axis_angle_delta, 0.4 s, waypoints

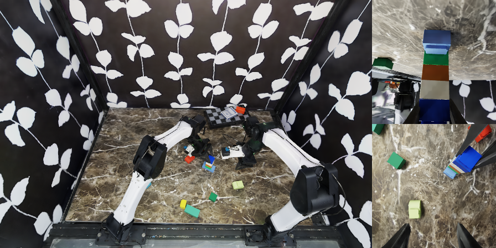R 273 -184 148, -5 33 -94, 99 12 -2, 60. L 320 -75 93, -38 -60 -70, 87 -49 -5, 31. Camera -125 52 898, 64 -1 -77, 0 -100 1

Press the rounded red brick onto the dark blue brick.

right position: 0.0 0.0 0.0; rotation: -0.91 -0.41 0.03 0.7; gripper: 6.1
left position: -0.1 0.2 0.0; rotation: 0.93 0.18 -0.33 0.7; gripper: 6.0
